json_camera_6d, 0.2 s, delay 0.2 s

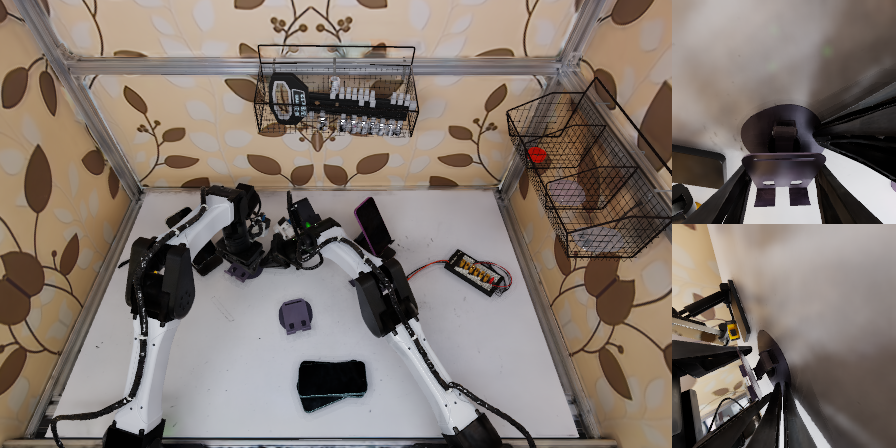R -191 106 1040, -82 41 40, 57 49 66, 0. L -243 109 1021, -4 66 75, 88 38 -29, 58. Camera 884, 0 -63 -78
{"right": {"position": [-0.191, 0.106, 1.040], "rotation": [-0.078, -0.770, 0.634, 0.571, 0.486, 0.661], "gripper": 0.000}, "left": {"position": [-0.243, 0.109, 1.021], "rotation": [0.476, -0.651, 0.592, 0.878, 0.382, -0.287], "gripper": 0.058}}

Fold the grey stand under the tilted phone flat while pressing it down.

{"right": {"position": [-0.192, 0.110, 1.042], "rotation": [-0.084, -0.767, 0.636, 0.568, 0.487, 0.663], "gripper": 0.000}, "left": {"position": [-0.244, 0.112, 1.019], "rotation": [0.469, -0.640, 0.609, 0.883, 0.364, -0.298], "gripper": 0.044}}
